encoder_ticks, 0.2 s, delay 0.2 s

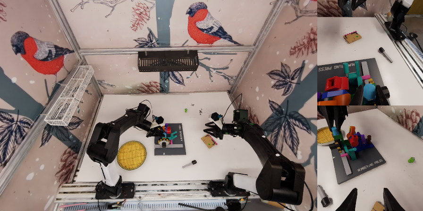R joints -9 72 47 -38 -55 -58, 284 -212 182, 38 77 -52, 89 -45 -1, 35. L joints -22 104 70 -46 63 73, 266 39 153, -26 -86 -44, -97 23 10, 19. Camera -119 63 883, 64 0 -77, -2 -100 -1
1944,2868,2588,1615,1427,1387,35,1800,3227,2839,1525,2770,2876,19

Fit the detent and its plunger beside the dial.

1944,2868,2588,1615,1427,1387,35,1801,3240,2858,1478,2760,2962,14
